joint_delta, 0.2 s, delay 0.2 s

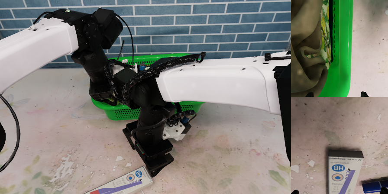R joints 45 110 85 -60 -7 107, 253 -21 77, -4 16 -99, -89 -46 -4, 84. L joints -30 124 120 -68 0 60, 419 54 146, 25 -16 -96, -97 0 -25, 49. Camera -65 -24 571, 74 -2 -67, -6 -100 -4

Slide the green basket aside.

R516509504507469547500 L500498492502503500499
